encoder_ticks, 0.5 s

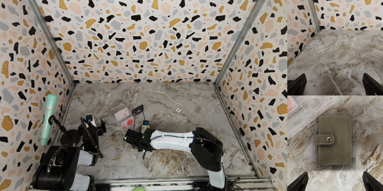R joints 65 115 80 -45 25 67, 237 26 57, 47 -6 -88, -8 -100 2, 91. L joints -4 83 9 58 -19 -1, 338 332 114, 94 25 -25, 24 -97 -6, 92. Camera -129 60 893, 65 -3 -76, -3 -100 2
2790,3358,2953,1536,2335,2807,91,2003,2996,2150,2708,1834,2033,92

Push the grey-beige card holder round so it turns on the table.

2786,3372,2964,1544,2349,2812,92,2003,2996,2150,2708,1834,2033,92
